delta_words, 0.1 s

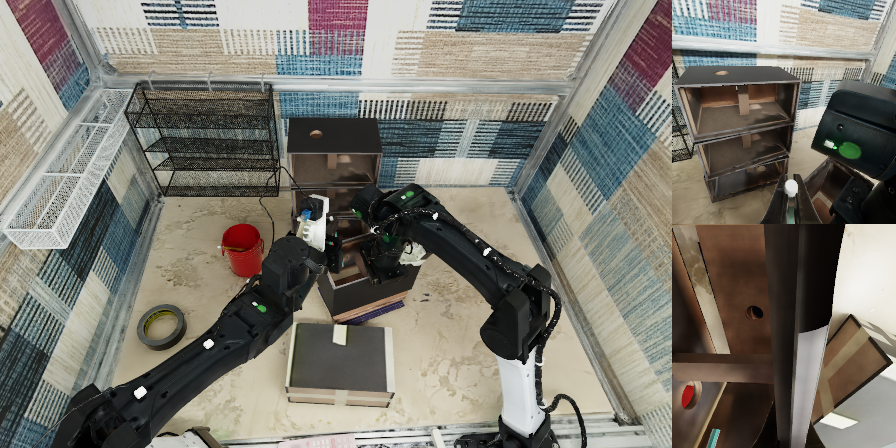R 109 723 446, -12 99 -1, 37 3 -93, 9. L 12 567 473, 40 9 91, 91 -11 -39, 4. Camera 888, 2 77 64, 100 -3 0

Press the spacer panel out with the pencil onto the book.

R left 1 down 2 tipaway 0 close 9 L left 10 up 47 near 9 tipaway 2 cw 1 tipright 4 close 4
